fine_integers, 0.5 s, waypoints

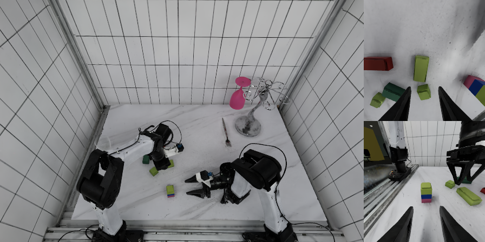R 200 22 59, -12 99 -10, 99 12 -1, 50. L 312 145 65, 11 -11 -99, -90 -44 -5, 49. Camera -119 47 893, 64 1 -76, 1 -100 0
19978,2235,5914,-11953,-13312,-10630,5031,31199,14484,6507,26200,-16439,2370,4900

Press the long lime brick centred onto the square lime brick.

19976,2234,5929,-11938,-13315,-10638,4966,33081,13337,5803,24314,-18252,3341,5038
